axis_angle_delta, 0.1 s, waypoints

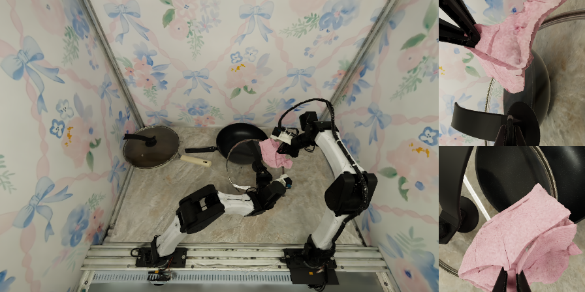R 415 -215 200, 25 47 -85, 91 -41 4, 9. L 338 -133 151, 98 -10 -18, -20 -14 -97, 6. Camera -118 78 882, 63 -1 -77, 1 -100 1

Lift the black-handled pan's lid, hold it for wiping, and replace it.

right position: 0.4 0.7 -0.8; rotation: 0.10 -0.45 -0.89 0.8; gripper: 0.0
left position: 0.0 0.1 0.0; rotation: 0.15 -0.30 0.94 0.7; gripper: 0.0
